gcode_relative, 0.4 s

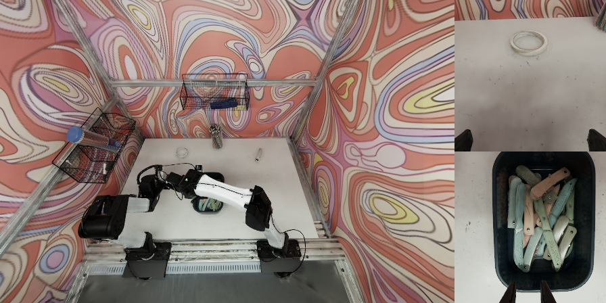R 223 62 177, 39 -3 -92, -5 -100 1, 21. L 376 283 84, 90 -13 -42, -12 -99 4, 93. Camera -120 -68 896, 64 0 -77, -1 -100 -1

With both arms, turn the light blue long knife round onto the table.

T1 G91 G1 X25.1 Y9.1 Z-25.9 A0.3 B6.8 C-1.2 S20.5
